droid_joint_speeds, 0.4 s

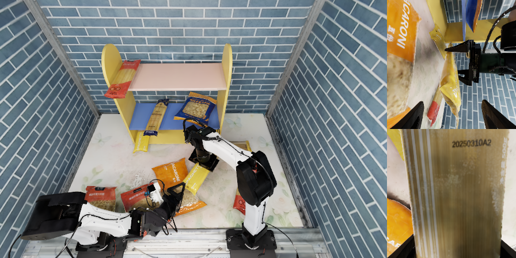R joints 35 107 86 -68 6 66, 296 -121 106, 6 -7 -100, -53 -85 3, 79. L joints -84 85 23 45 -50 -101, 161 -20 145, 82 -54 -20, 14 -15 98, 73. Camera -123 -65 881, 64 -1 -77, -1 -100 0

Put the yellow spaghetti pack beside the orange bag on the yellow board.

[0.01, -0.01, -0.01, 0.01, 0.01, 0.01, 0.58, 0.00, 0.00, 0.01, -0.01, 0.00, 0.00, 0.19]
